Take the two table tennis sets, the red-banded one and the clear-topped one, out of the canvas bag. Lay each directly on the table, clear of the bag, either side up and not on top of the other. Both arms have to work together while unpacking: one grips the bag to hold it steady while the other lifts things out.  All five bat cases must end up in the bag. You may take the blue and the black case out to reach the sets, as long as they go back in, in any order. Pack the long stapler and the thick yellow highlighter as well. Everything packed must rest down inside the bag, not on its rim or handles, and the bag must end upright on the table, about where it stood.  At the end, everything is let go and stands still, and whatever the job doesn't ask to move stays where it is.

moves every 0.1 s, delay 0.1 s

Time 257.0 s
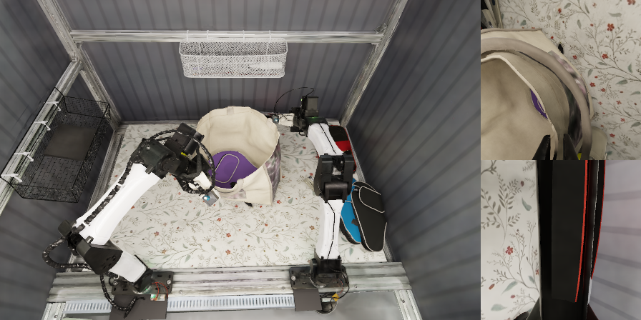C555 R558709451478564574501425566022 L480675348541588523427546450009

R481538500504490503490
R483536498507491503490
R484527499511492503490
R484522499511492503490
R485516497512492503490
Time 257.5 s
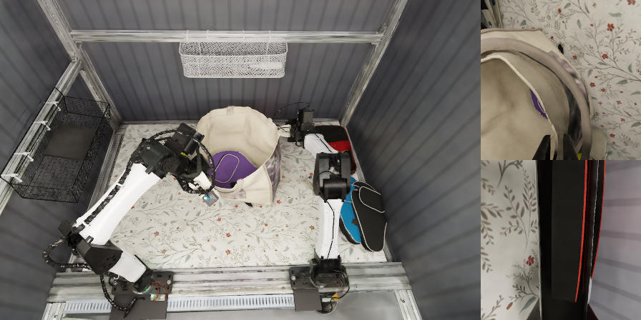C555 R557724450476561575499422563022 L480675348541588523427546450009

R485512496511493503490
R485513494510493503490
R486511493507493503490
R486512492505493502490
R486512491505493502490
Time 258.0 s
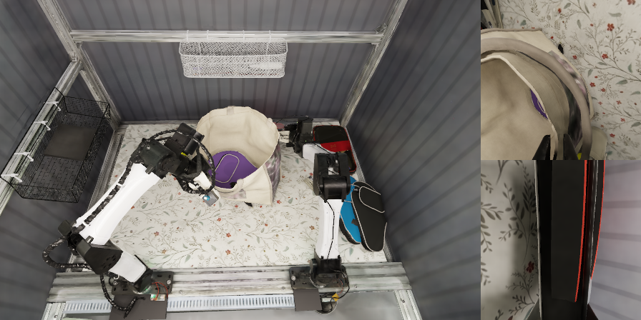C555 R557727450475551582499415552022 L480675348541588523427546450009

R486514491505493502490
R487515490505493502490
R486515491504493502490
R486513492503493502490
R487512493501493502490
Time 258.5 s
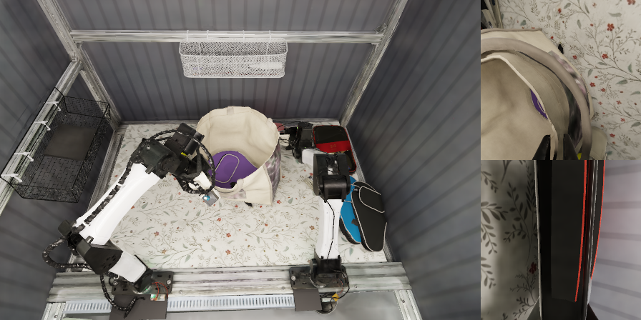C555 R557729449474545586499411546022 L480675348541588523427546450009

R487511493500493502490
R487511494500493502490
R486511494500493502490
R487511494500493502490
R488511494500494501490
